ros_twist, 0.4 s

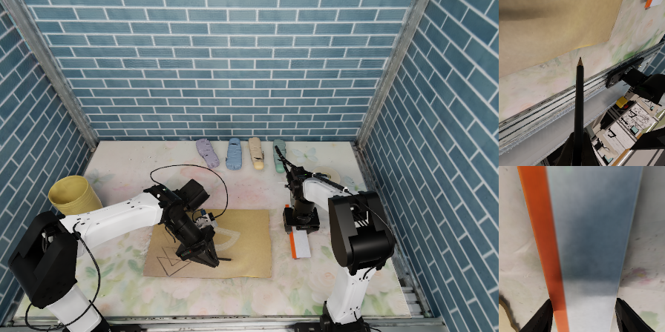R 303 -249 29, -3 -1 -100, 2 -100 1, 58. L 160 9 128, -41 -58 -71, 8 -80 60, 6. Camera -140 -72 862, 66 -2 -75, -2 -100 1

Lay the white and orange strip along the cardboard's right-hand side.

right_twist: {linear: {x: -0.037, y: 0.198, z: 0.015}, angular: {x: -0.03, y: -0.02, z: -0.03}}
right_gripper: {position: 0.054}
left_twist: {linear: {x: 0.000, y: 0.000, z: 0.000}, angular: {x: 0.00, y: 0.00, z: 0.00}}
left_gripper: {position: 0.000}
